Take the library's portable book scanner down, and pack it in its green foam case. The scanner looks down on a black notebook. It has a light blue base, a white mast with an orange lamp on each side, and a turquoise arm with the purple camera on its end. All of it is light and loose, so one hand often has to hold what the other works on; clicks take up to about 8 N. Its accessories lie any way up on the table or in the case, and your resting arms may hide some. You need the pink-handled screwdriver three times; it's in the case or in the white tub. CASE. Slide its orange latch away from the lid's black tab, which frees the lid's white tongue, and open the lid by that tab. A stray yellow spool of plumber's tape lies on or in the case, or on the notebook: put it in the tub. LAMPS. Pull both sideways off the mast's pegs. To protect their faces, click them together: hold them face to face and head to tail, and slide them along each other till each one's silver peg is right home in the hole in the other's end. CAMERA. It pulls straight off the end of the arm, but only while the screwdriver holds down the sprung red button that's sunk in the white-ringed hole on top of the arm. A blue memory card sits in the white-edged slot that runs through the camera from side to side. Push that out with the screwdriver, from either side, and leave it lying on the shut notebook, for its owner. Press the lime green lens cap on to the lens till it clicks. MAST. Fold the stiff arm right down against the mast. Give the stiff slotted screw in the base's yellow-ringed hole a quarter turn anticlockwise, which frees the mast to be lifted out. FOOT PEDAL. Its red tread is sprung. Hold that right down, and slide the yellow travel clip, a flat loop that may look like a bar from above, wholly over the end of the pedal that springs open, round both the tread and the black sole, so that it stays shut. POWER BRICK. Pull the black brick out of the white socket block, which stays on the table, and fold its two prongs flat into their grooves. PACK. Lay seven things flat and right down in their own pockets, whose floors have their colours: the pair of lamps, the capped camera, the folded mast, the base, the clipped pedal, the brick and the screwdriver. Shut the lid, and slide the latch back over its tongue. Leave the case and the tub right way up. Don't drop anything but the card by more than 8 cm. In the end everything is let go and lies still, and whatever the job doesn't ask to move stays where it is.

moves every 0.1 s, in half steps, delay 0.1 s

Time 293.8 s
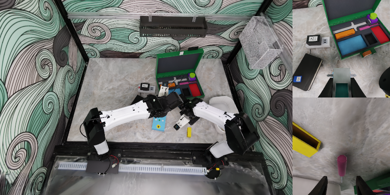C560 R565727347525595520439499579046 L520685360514568572598499481024

L480478504508486500490
L483478505511490502490
L485478505511490502490
L485478509511490502490
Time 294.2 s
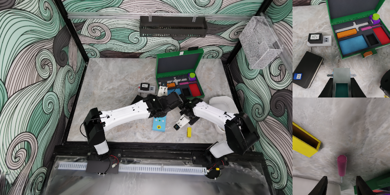C560 R565727347525595520439499579046 L519685360513569571599498485024

L485478509511492502490
L492480510510494500490
L498482509510496498490
L501486506506498497490
